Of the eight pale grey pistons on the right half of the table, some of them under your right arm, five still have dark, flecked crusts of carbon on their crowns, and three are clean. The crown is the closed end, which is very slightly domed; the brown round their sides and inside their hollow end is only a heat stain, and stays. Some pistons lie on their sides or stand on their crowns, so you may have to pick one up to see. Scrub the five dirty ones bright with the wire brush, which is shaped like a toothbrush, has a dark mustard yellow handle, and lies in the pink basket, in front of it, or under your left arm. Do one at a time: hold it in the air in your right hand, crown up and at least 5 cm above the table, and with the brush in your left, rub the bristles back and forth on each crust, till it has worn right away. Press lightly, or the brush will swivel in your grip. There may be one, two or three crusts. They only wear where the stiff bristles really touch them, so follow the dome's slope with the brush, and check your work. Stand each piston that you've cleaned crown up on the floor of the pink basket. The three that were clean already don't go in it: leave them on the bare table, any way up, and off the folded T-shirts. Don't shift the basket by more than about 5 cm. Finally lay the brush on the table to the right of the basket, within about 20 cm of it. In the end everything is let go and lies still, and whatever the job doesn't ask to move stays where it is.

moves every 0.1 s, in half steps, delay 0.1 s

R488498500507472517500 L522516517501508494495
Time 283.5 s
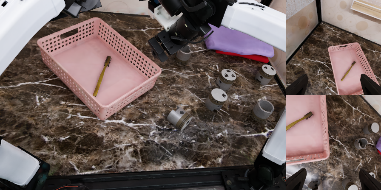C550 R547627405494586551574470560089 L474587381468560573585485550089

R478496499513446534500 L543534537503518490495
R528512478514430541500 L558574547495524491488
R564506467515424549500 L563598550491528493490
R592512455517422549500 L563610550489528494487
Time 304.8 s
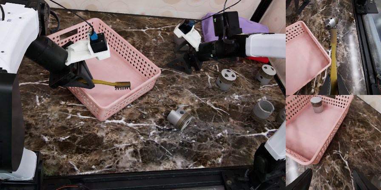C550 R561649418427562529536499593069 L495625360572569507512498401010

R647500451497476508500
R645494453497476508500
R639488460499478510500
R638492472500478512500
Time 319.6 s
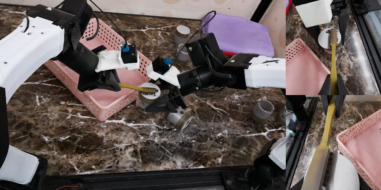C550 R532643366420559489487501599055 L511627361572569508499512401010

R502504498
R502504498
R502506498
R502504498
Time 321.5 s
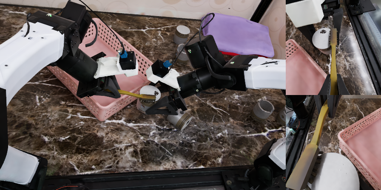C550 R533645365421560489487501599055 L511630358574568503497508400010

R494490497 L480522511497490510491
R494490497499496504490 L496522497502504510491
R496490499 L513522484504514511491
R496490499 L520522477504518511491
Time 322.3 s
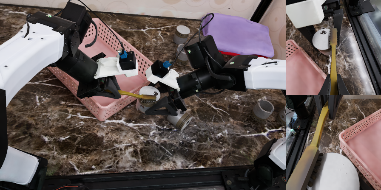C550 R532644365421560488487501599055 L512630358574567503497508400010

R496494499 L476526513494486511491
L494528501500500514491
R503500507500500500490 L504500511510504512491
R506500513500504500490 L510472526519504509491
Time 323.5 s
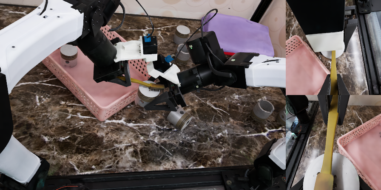C550 R531641366418556488486500599055 L517623362561579505506502400010

R508518501499504494490 L497504508501494508491
R508516499499502494490 L499504508501496506491
R506512499 L501502508
R502506498 L501500506
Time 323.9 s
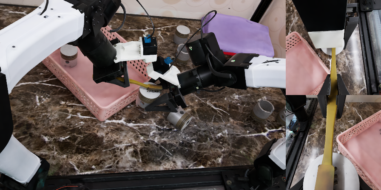C550 R532643366420558489487500599055 L516623362558581505508501400010

L501498504
hold
hold
hold
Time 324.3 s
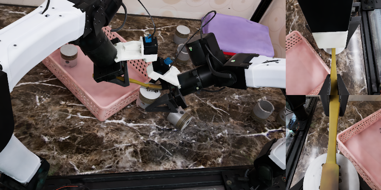C550 R532643366420559489487501599055 L516623363557582506509501400010

R499502496 L497512495494498501491
R497502491 L494524489490494502491
R492502485500496500490 L485530494485488504491
R491500480500494500490 L476536496483486504491
R492496489 L483532491491498505491
R494492499499498504490 L494530483497512506491
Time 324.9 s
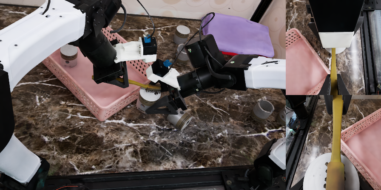C550 R533644365421560489487501599055 L516625363557582505512498401010

R497492510501502504490 L504528476501518506491
R498490514 L508528473501520506491
R495490505 L497528481493506505491
R490490499501498504490 L485526494487490504491
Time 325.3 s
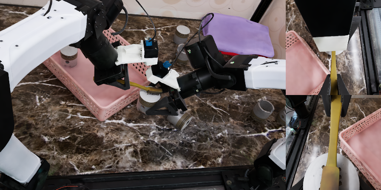C550 R533645365421561488487502599055 L517625362557582504507500400010

R487488490501494504490 L473524504487482504491
R486490486501494504490 L471524508487480504491
R489490494501496506490 L480526499493494505491
R492488501501498506490 L492526487499510506491
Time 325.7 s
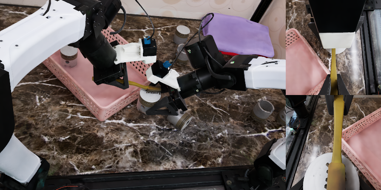C550 R533645365422561488486502599055 L516625363557582505512498401010

R496488512501502506490 L504526476499518506491
R498488516501502506490 L506524471499520506491
R493488505 L499524480493506505491
R488486498501496506490 L485524490487490504491
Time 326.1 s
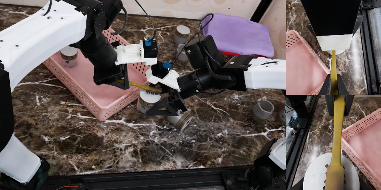C550 R533645365422561488487502599055 L517625362557582505507500400010

R485486490501494506490 L474524500485482504491
R484486485501492506490 L469526505485480504491
R487486494501496506490 L478526497491492505491
R490486500501498506490 L492526485495504505491
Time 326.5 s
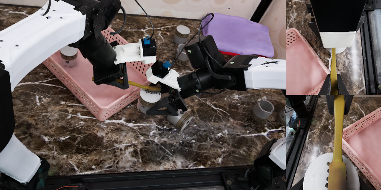C550 R533645365422561488487502599055 L516626363557582505512498401010

R494486511501500506490 L505498491504510503491
R497486518501504506490 L511472506512508498491
R496486514501502506490 L486466496511514496491
R494486511501500506490 L462466482507518491491
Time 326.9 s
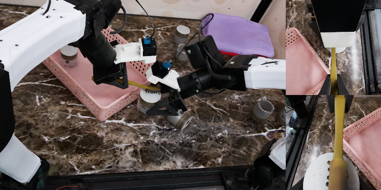C550 R533645365422561489487502599055 L516624363557582506511499401010

R491486505501500506490 L440480471505520483491
R491486503501498506490 L430484465504520474491
R491486503501498506490 L416508467499508467491
R491486503501498506490 L407536472491494464491
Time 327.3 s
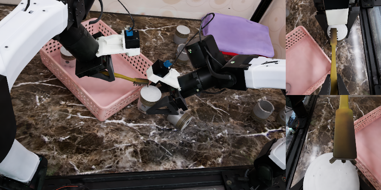C550 R534645366422561489488502599055 L505621364561579508509503400010

R491488503501498506490 L439534473490496470491
R491488503 L484512475497504477491
R493490503 L517492478503512482491
R495494503 L517492480500510486491
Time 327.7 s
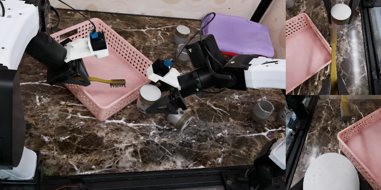C550 R533644366420560489487501599055 L493626363566574509516499401010

R497494504 L515496482498506488491
R498496502 L513496482498506488491
L510498485498504490491
L506498489499502494491
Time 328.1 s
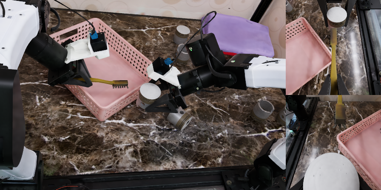C550 R532643366420559489487500599055 L494626361569572508512498401010

L503496494
hold
hold
hold
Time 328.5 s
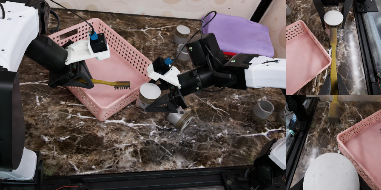C550 R532643366420559489487500599055 L495625360571570507511498401010

hold
R491500543500520498490
R483498586502540498490
R473498641502562498490
R469496677504574499490
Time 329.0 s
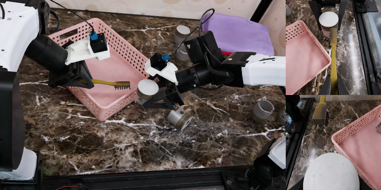C550 R531643372420559495495502600055 L495625360571570507511498401010

R460506686504580499490
R454516681504582499490
R445534664503582496490
R440546655501582494490
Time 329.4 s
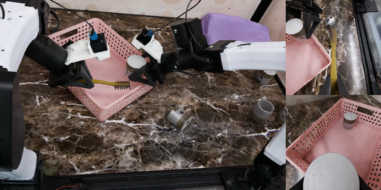C550 R524646397424561522529502596055 L495625360571570507511498401010

R432554641501578492490
R430558631501578490490
R432558627501576490490
R439560624500576488490
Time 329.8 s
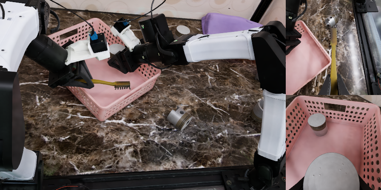C550 R510657418438565544559501581055 L495625360571570507511498401010

R423544620504564499490
R407530619511554508490
R442542576510538503490
R482558536505526497490
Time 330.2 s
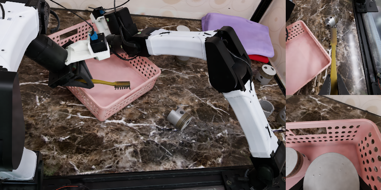C550 R492662438449562560578502563055 L495625360571570507511498401010

R518564503498518490490
R520552501500514490490
R518538501501512492490
R516530500501510492490
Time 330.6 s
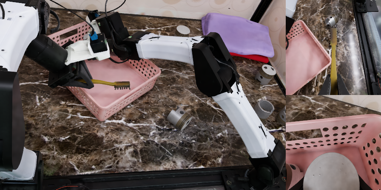C550 R491668440453562562581502559055 L495626360571570507511498401010

R514528500503510492490
R514528500503510492490
R514526500503510492490
R514526498503508492490
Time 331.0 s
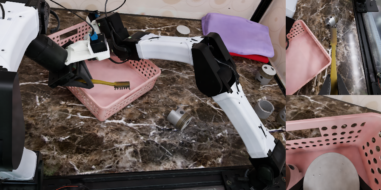C550 R491669440454562563581502558055 L495626360571570507511498401010

R510524498501508494515
R506516499501504496515
R502510498500502498513
R504508499
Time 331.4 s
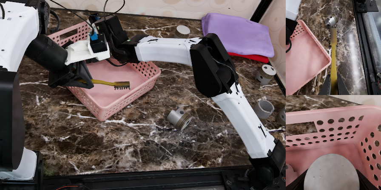C550 R492671440457562565583499556068 L495626360571570507511498401010

R521494493493506491500
R538482488486512484500
R548428489488522484500
R548364493495528491500
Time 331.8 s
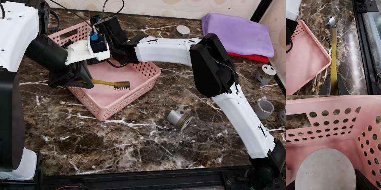C550 R495673439462566565585497552069 L495626360571570507511498401010

R544296505507534507500
R540242514519536521500
R573258515522538526500
R610300509521540523500
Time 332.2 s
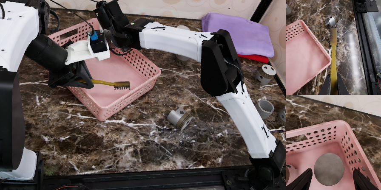C550 R500654440472565571592497539069 L495626360571570507511498401010

R653388495510540512500
R669452493505538505500
R680486501502540502505
R678488503503538505505
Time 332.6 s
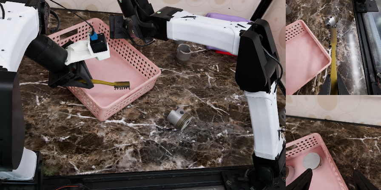C550 R520642436483562577597498523069 L495626360571570507511498401010

R668472501509536509500
R662460500512534512500
R658456502514534512500
R658462502515534510500
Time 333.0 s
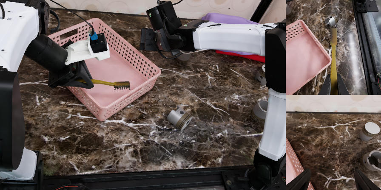C550 R548647434499564577600496504073 L495626360571570507511498401010

R658470500513534508500
R658478498511532506500
R658478498511532506506
R658480498511530506506
